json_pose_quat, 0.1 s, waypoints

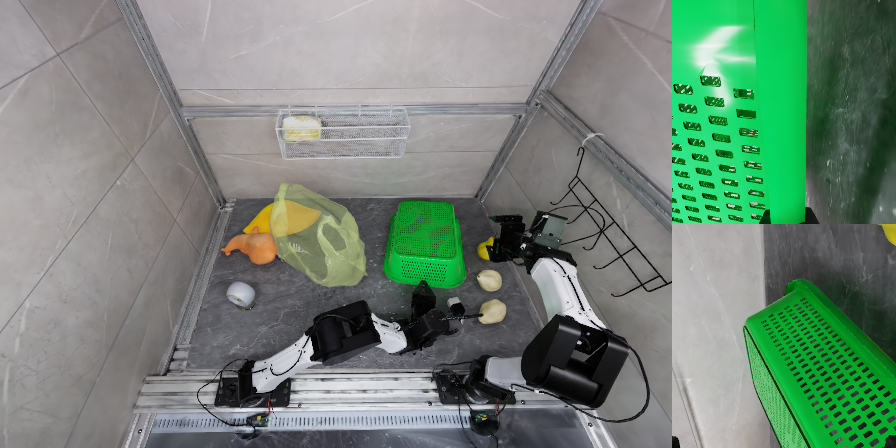R 386 -407 219, 81 7 -58, -59 -1 -81, 90. L 284 -208 76, 96 -26 -14, -17 -13 -98, 13. Camera -123 76 883, 64 0 -77, -1 -100 0
{"right": {"position": [0.386, -0.407, 0.219], "rotation": [0.342, -0.643, 0.615, -0.302], "gripper": 0.090}, "left": {"position": [0.284, -0.208, 0.076], "rotation": [0.355, -0.508, 0.557, -0.553], "gripper": 0.013}}

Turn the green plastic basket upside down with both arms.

{"right": {"position": [0.338, -0.410, 0.220], "rotation": [0.215, -0.666, 0.626, -0.343]}, "left": {"position": [0.286, -0.209, 0.056], "rotation": [0.393, -0.475, 0.582, -0.530], "gripper": 0.000}}
